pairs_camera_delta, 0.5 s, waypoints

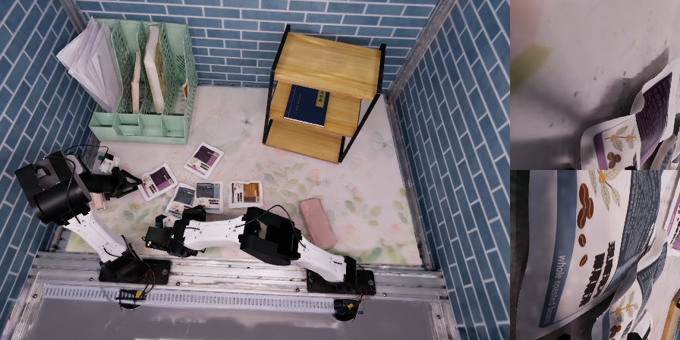R -177 138 988, 7 -37 93, 10 -92 -37, 32. L -399 49 1033, 63 7 77, 65 -60 -48, 27. Camera 959, 3 -48 -87

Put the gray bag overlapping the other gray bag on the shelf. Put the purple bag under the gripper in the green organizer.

R: position x=+7 y=-20 z=+24 rotation rx=-1.2 ry=+0.9 rz=+0.1 grip=+1 | L: position x=+21 y=-7 z=+11 rotation rx=-1.0 ry=-0.2 rz=-1.0 grip=+1
